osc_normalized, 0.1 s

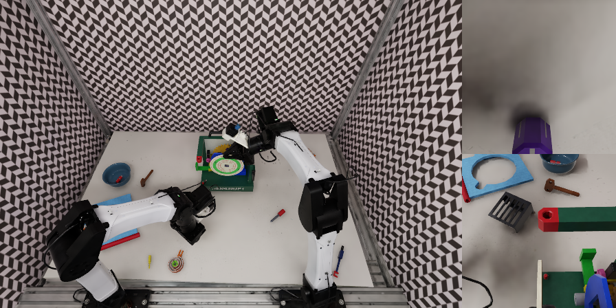R 406 -38 239, 1 87 -49, 100 -2 -1, 2. L 201 88 50, 2 -2 -100, -64 -77 0, 49. Camera -109 -52 870, 64 0 -77, 0 -100 0

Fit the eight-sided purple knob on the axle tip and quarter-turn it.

[0.000, 0.000, 0.000, 0.000, 0.000, 0.000, 1.00, 0.000, 0.002, -0.019, 0.006, 0.007, -0.001, -0.07]
